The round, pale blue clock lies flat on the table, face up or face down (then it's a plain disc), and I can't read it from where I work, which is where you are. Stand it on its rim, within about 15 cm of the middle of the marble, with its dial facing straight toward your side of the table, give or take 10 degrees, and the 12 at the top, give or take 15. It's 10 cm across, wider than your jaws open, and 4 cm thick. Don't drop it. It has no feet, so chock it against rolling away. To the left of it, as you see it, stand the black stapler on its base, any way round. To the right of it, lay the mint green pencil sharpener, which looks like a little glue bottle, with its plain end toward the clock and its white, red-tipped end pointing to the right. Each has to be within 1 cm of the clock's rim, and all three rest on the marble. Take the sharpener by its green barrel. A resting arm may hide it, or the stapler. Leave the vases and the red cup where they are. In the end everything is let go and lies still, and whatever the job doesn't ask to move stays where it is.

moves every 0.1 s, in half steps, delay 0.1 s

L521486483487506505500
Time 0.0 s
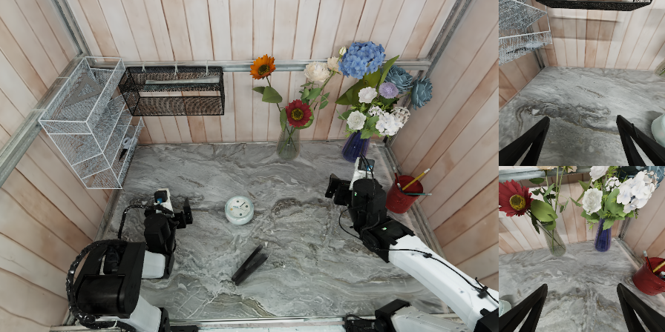C550 R571667377511531595599509486094 L432699375498523597600498503094

L542470469473514510500
L560460455462520514494
L563470450455522518494
L563514440439520521494
L560548428430520525500
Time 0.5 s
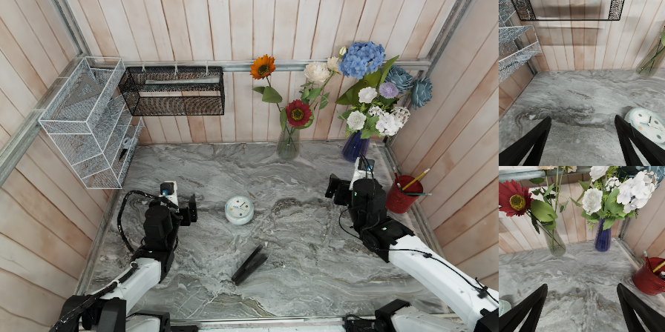C550 R571667377511531595599509486094 L443686370507530595600502492088

L561554422430518527500
L557540420436518526500
L555528421440518527494
L551520422444516524494
L526516441459508519500
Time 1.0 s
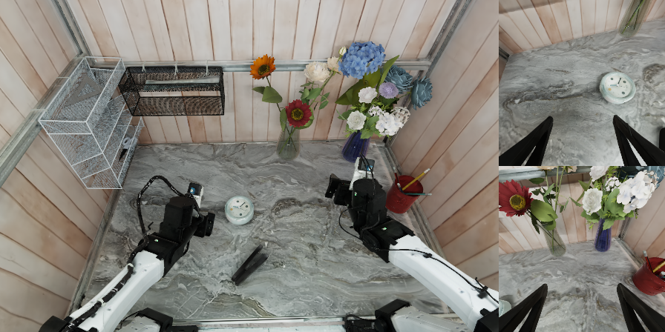C550 R571667377511531595599509486094 L458689357516563576596509472083

L526522441459508519500
L532522438455510520500
L529510453466508515500
L534502450466508515495
L537506441463510518495
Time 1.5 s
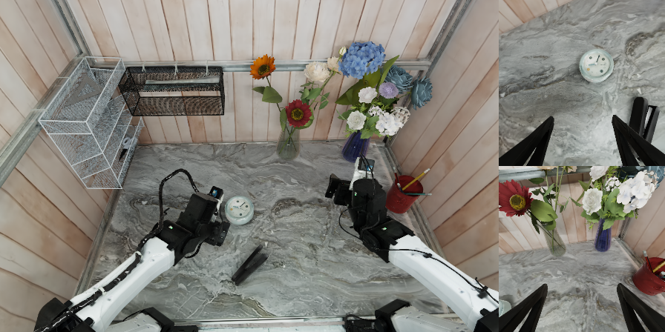C550 R571667377511531595599509486094 L468691347517580558591510460080

L549506434455514520494
L555508431453516520500
L550516426449516521500
L549520422447516521500
L545526423449516521500
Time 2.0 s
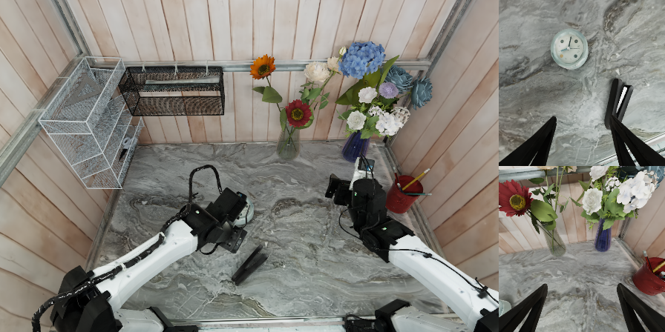C550 R571667377511531595599509486094 L480691338513593535584508447074

L534526429455514520500
L526524437461512517500
L509512455472506512500
L509508463477504509500
L507506468479504508500
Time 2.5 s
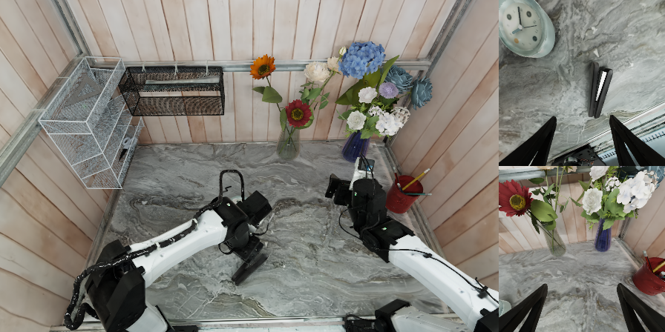C550 R571667377511531595599509486094 L489695329507599514578503438074

L512508469480506510500
L510508469482506510500
L506506472484504510500
L502504473483504508500
L503504475483502508500
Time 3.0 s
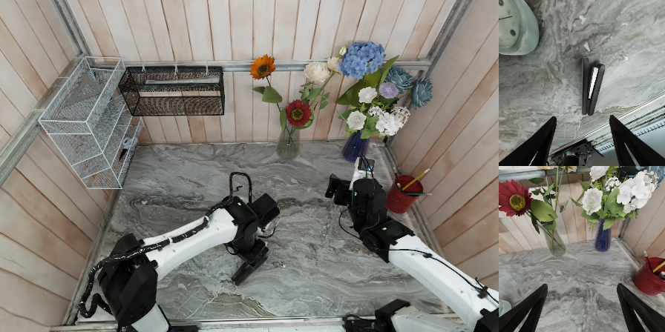C550 R571667377511531595599509486094 L492697326505600506576501435074

L503506475483504508500
L501502477485504507500
L498500480489502506500
L492496483491502506500
L491496486493502506500
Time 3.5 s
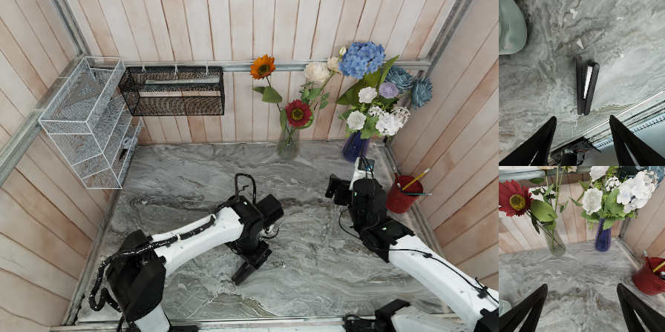C550 R571667377511531595599509486094 L494698324504600501575498434074

L491496486493500506500
L491496486493500506500
L493496487493500506500
L496498491495500505500
L497500495
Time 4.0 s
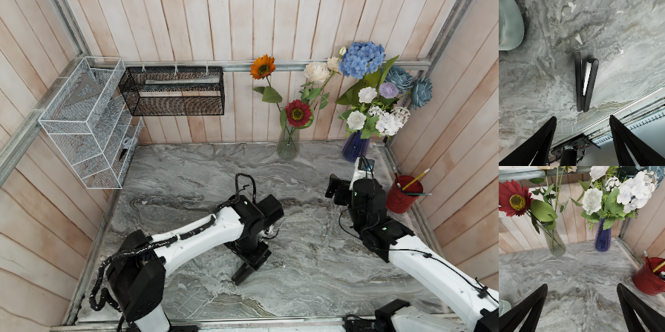C550 R571667377511531595599509486094 L493697323502600499575498433074

L497502497
hold
hold
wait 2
L503530503
L505558505
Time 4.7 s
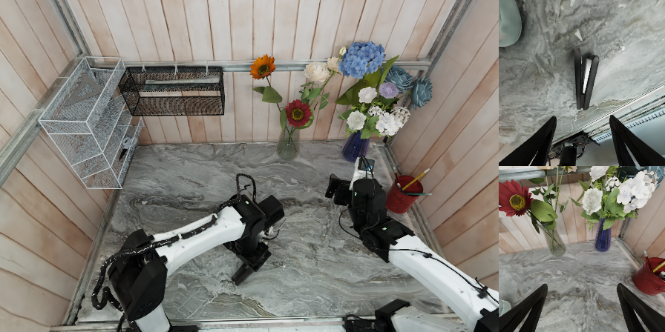C550 R571667377511531595599509486094 L492698322500600498575498434074

L505562503
L505568503
L510558508
L510556508505500495500
L509552506
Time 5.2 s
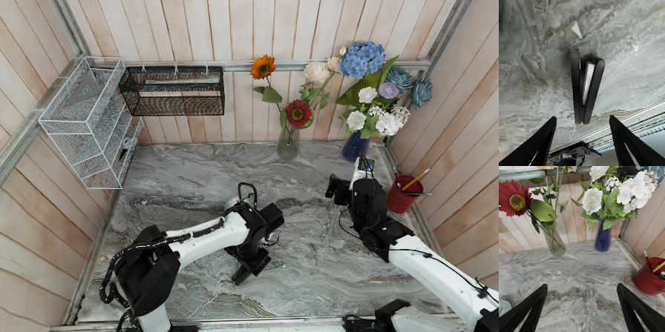C550 R571667377511531595599509486094 L493708322499600497575498434074

L507536505
L505530505
L503526505
L500530502
L498530500
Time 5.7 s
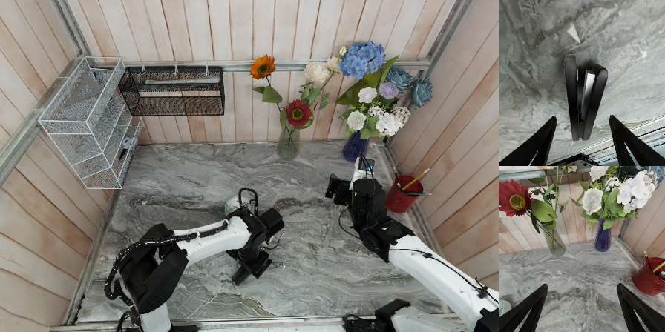C550 R571667377511531595599509486094 L494714323501600498575498434074

L496530501
L496530499
L498526498
L498520498
L498514500
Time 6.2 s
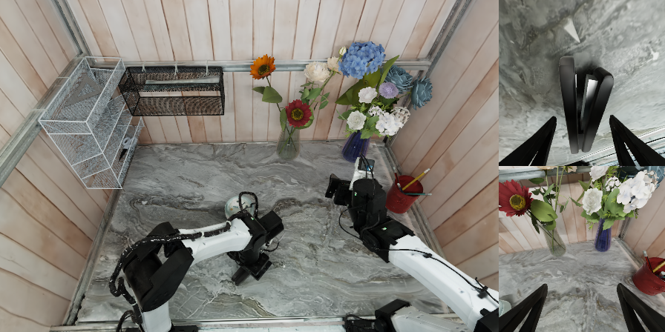C550 R571667377511531595599509486094 L494717323501600498575498434074

L496512499
L493512497
L493510497
L496506501
hold
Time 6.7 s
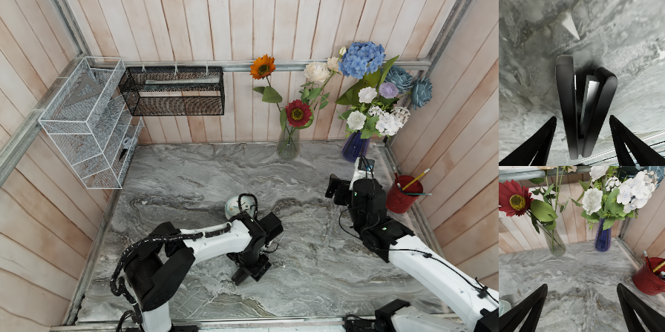C550 R571667377511531595599509486094 L494719323501600498575498434074

hold
hold
hold
L498500498498502500460
L500500498498502500460
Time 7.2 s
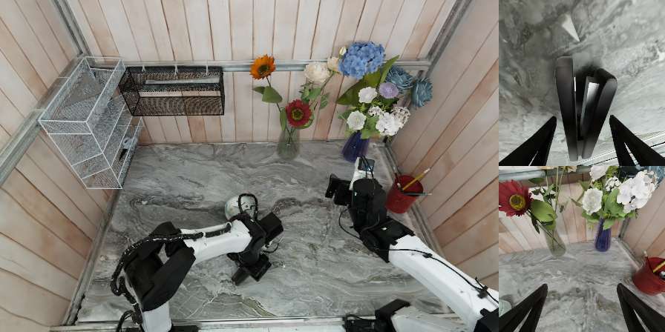C550 R571667377511531595599509486094 L494719323501600498575498434065

L500500498498502500460
L500500498498502500464
L502500498498502500468
L502500498498502500468
L502500498498502500468
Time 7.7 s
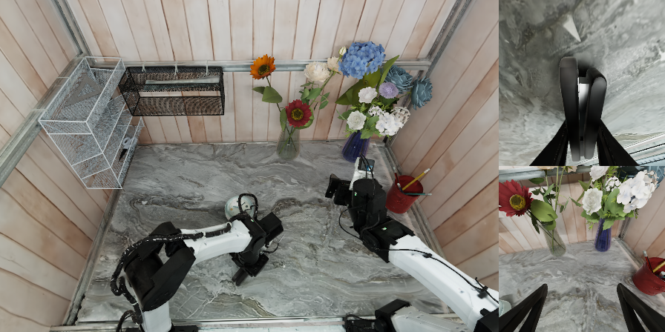C550 R571667377511531595599509486094 L494719323501600499575499433033

hold
hold
hold
hold
L494476499497496497490
L488454502496494493490
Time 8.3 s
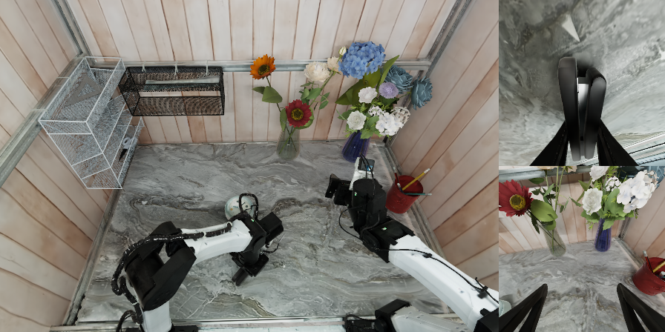C550 R571667377511531595599509486094 L494719323501600498574498433033

L471444508492488479490
L455436518489480470490
L446430526491476459490
L443436520490476455490
L448448515488480455490
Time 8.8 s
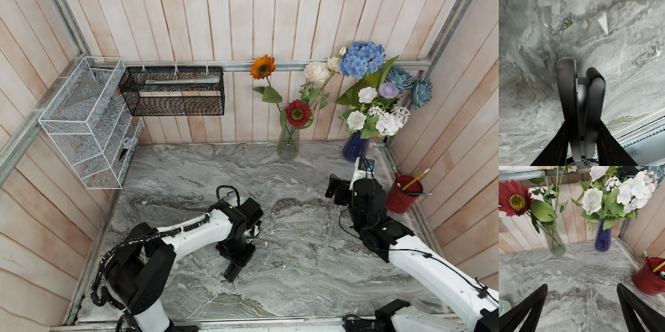C550 R571667377511531595599509486094 L486713326514598490581483444032

L452454512488482453490
L456460513488484452490
L458464513490484451490
L457470511489484449490
L459474511491484449490
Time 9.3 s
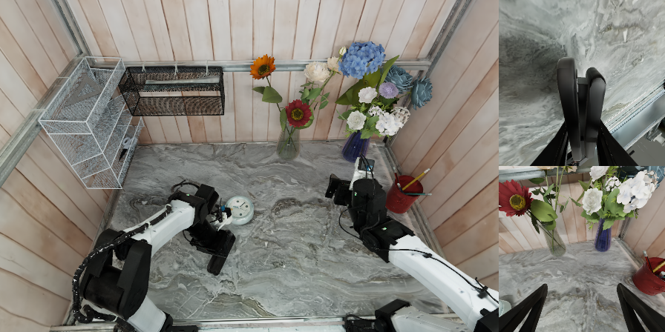C550 R571667377511531595599509486094 L473709330540590483582456464032

L457484511491484449490
L459496511489484449490
L459504511487484450490
L463502510488484452490
L478492505494490460490
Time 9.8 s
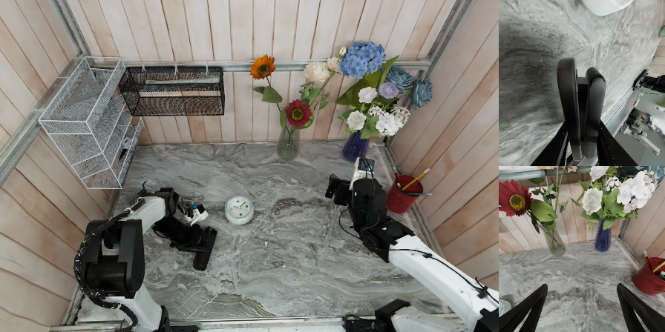C550 R571667377511531595599509486094 L461711334565574484572433483032

L487488507499492465490
L492486510502492469490
L496484511500492473490
L498490509502494481490
L505490505503496487490
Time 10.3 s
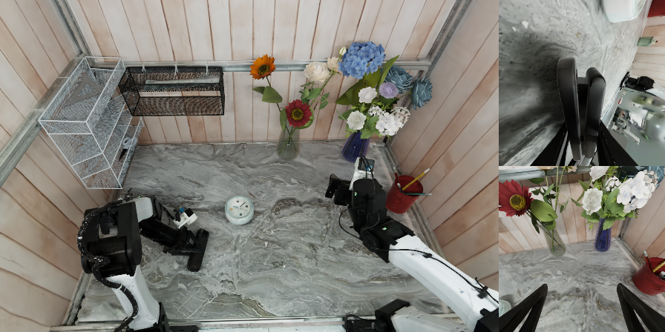C550 R571667377511531595599509486094 L456714334577562485562422491032

L507490505504498489490
L507496505502496491490
L505500505503496493490
L505502505503496493490
L505500503503496493490
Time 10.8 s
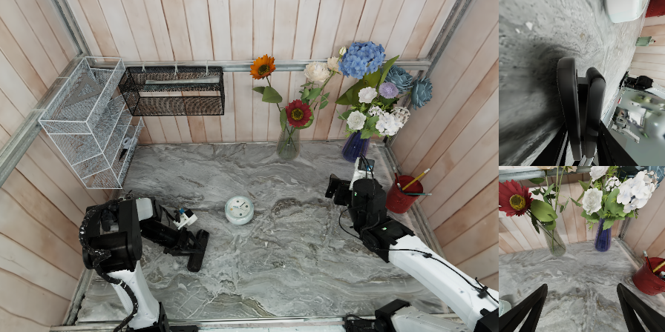C550 R571667377511531595599509486094 L456716335578561485560420490032

L504500501501496494490
hold
L502498498
L501498496
L501496496
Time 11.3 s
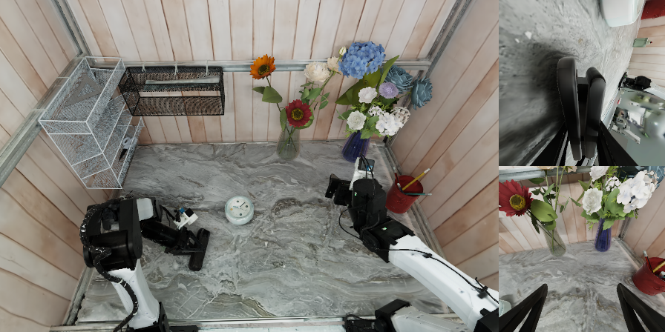C550 R571667377511531595599509486094 L457716336580559486558419489032

L501496496
L501496496
L501496496
L499496496
L499496496
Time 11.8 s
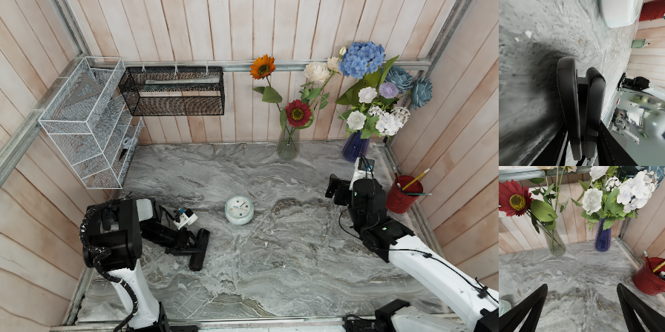C550 R571667377511531595599509486094 L457716336581558487557418490032

L499498496
L499498496
L499498496
L505490495498500502518
L511484496500500502518
L509486496500502502516
L509490502
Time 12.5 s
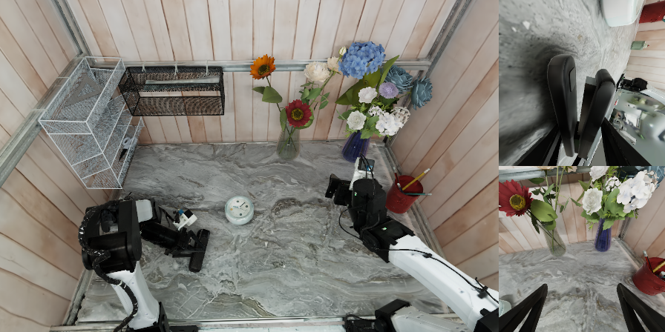C550 R571667377511531595599509486094 L457715335580558487558419493048

L493494506
L477494509
L464484512506504499505
L454476516506504501505
L454460516506506501518
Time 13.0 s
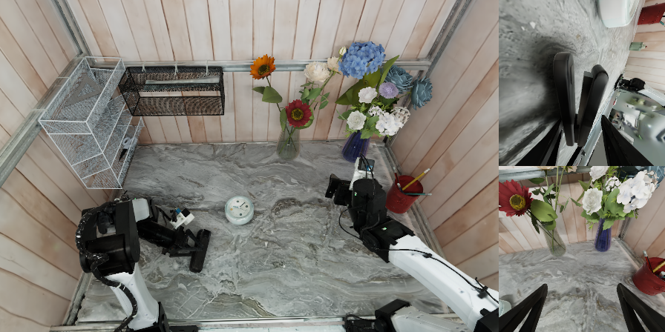C550 R571667377511531595599509486094 L454713335581558488558419494052

L457446511504508499516
L473444510509522502514
L488448509513532505506
L508458507518544508505
L520466506521550510500
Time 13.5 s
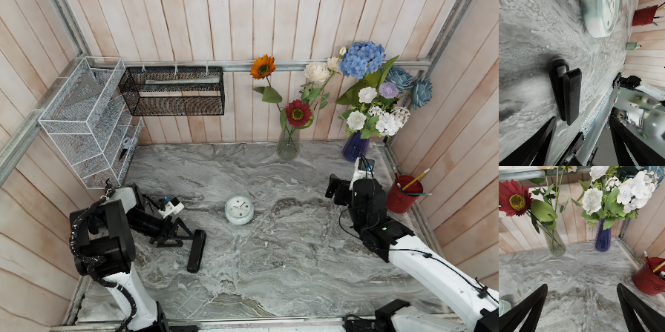C550 R571667377511531595599509486094 L448703339579560487559420488073

L528474508523554511500
L530480514525554511500
L530488518527554511505
L529496520527552511505
L531502522525552511505
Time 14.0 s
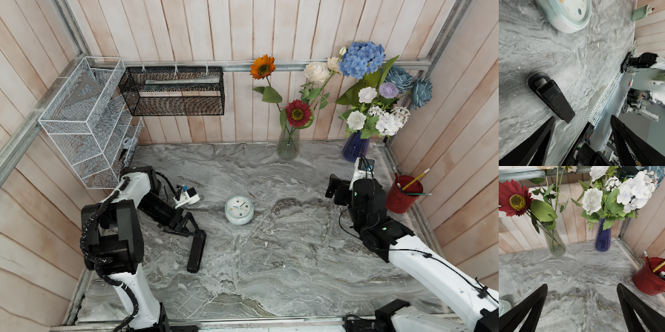C550 R571667377511531595599509486094 L454697341568568473556428459078

L530506526525552513500
L533506528525554513500
L531508530527554513500
L531508530527554513500
L531510530527552513500
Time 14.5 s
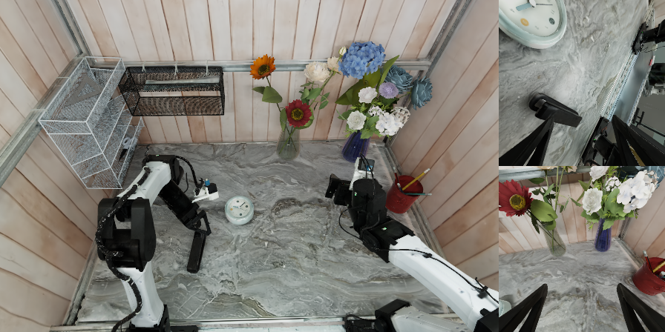C550 R571667377511531595599509486094 L461696345553577465544439434081

L533510532525552513506
L533512532525554513506
L534514534527554513505
L534514534527554513500
L534514536527554513500
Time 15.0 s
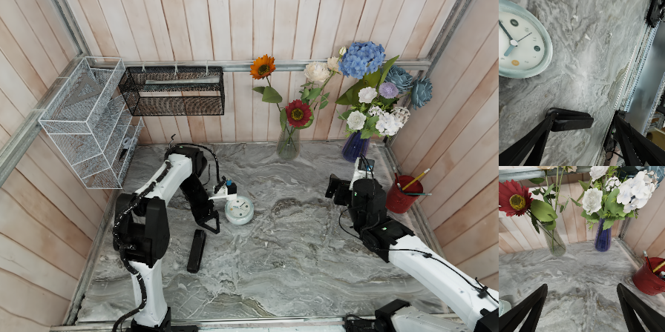C550 R571667377511531595599509486094 L468695350536586463526453416087

L535514540527554513500
L535516538527554513500
L535518538527554513500
L535518538527554513506
L537520541527556513506
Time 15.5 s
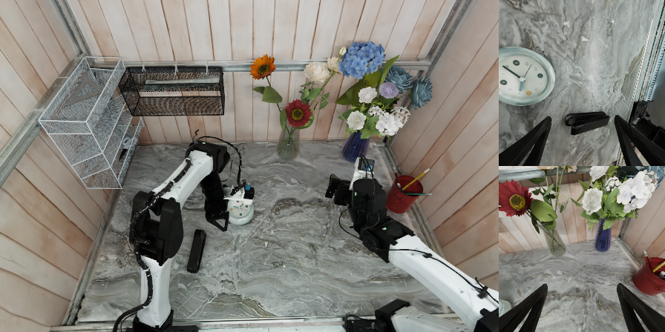C550 R571667377511531595599509486094 L475696355519593468501467406089

L537522541528556515500
L538524543528556515500
L538524543528554515500
L539526547529554512500
L539528551531556512500
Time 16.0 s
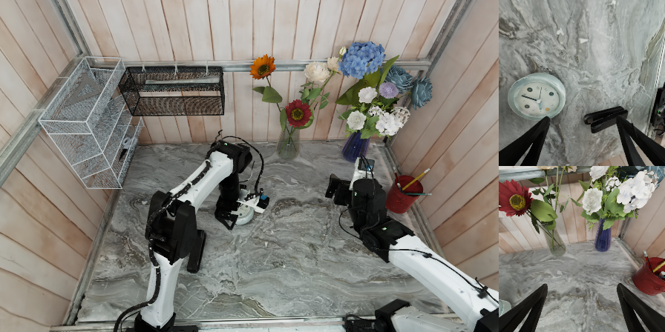C550 R571667377511531595599509486094 L482697359503597477474478406093

L544530552533556511500
L544530554533554509500
L542528552530548508500
L537526551526542507500
L528522545519530504500
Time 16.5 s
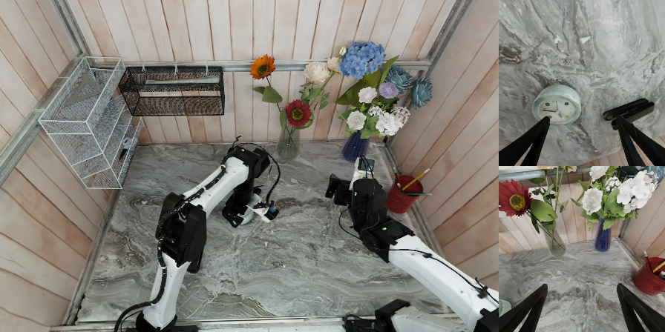C550 R571667377511531595599509486094 L488700363491599490450487415093

L527520541517526503500
L529518539519526502500
L533518538519528502500
L534520536519528502500
L534522534517528504500
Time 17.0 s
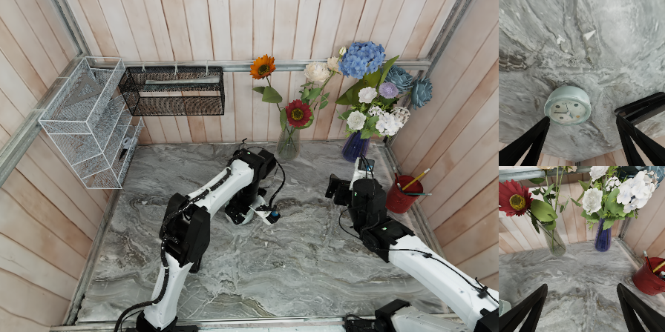C550 R571667377511531595599509486094 L491701366488599498439491421093

L527522531515522503500
L520522528511516502500
L518520525509512502500
L515520521506510501500
L515520521506510501500
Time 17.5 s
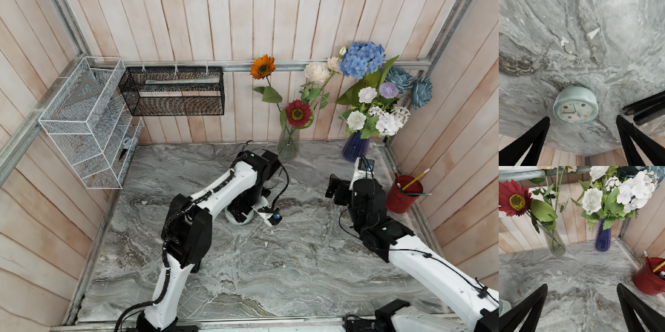C550 R571667377511531595599509486094 L493702368487599503434494425093

L514520519506508501500
L514518517504506501500
L511510512504504499500
L508500509
L506492507
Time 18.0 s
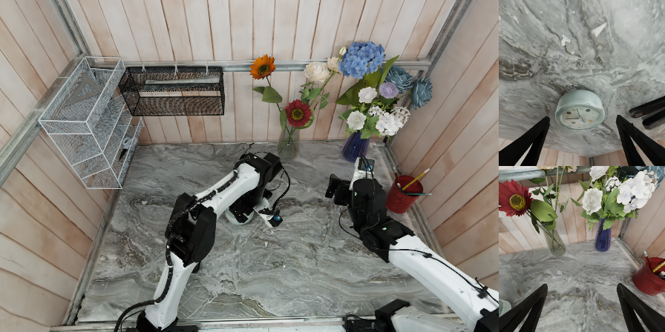C550 R571667377511531595599509486094 L494705370486599505431494427093

L503490503
L502490502
L500492500
L500494498
L500494498
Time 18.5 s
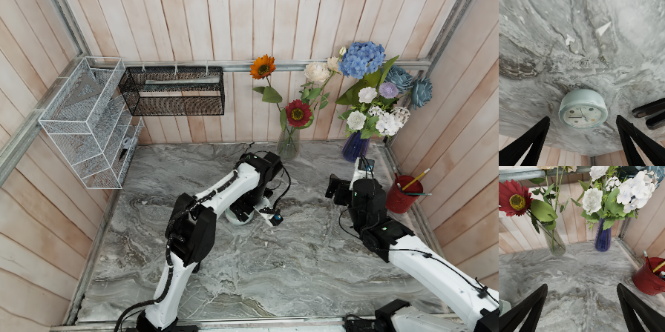C550 R571667377511531595599509486094 L495705371487599506431495428093

L500494498
L500496498
L500496498
L500496498
L500496498
L500496498
L500496498
L500496498
L500526498
L499550496
L499556496
L501554504
L505546513
L502548512
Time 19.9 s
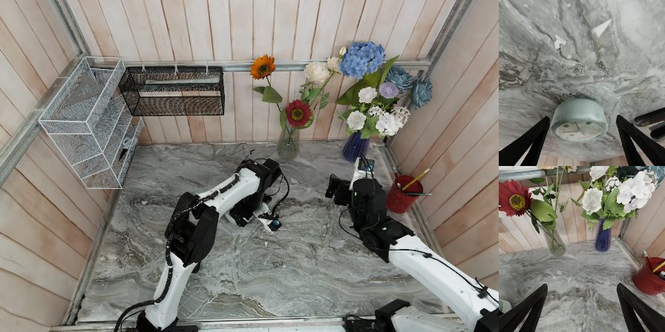C550 R571667377511531595599509486094 L494712369486599505431494428093

L500542508
L494538511
L491534514
L486534513
L482536512
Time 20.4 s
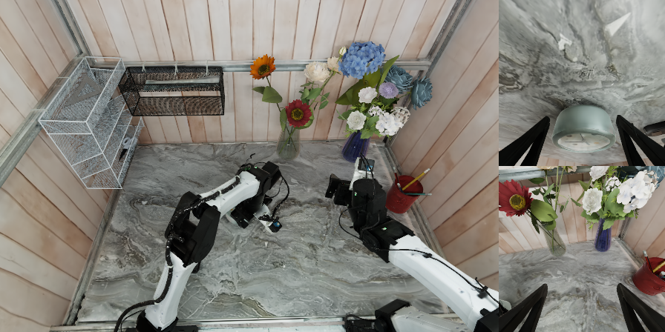C550 R571667377511531595599509486094 L495715371488599507431497428093

L482536510
L482534510
L479534508495502503500
L483534506495502505500
L484534503495502505500
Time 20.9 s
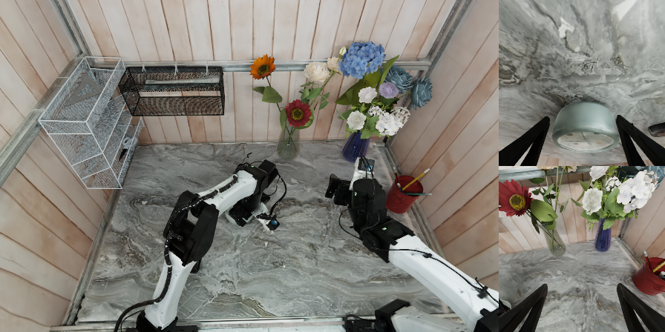C550 R571667377511531595599509486094 L493716373489599508431498428093

L488534501495502503500
L488534501495500503500
L488534501495500503500
L488534501495500503500
L490532500495500503500
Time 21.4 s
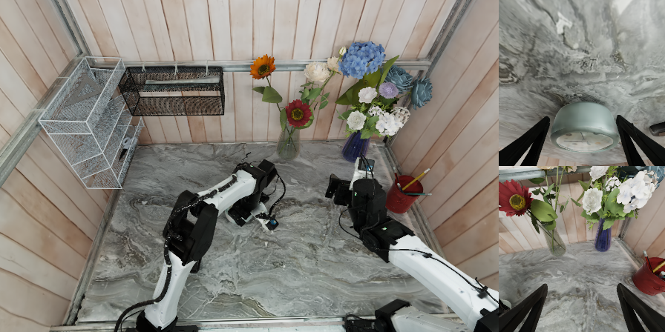C550 R571667377511531595599509486094 L492716373489599508431498428093

L494526499
L498514498
hold
hold
hold
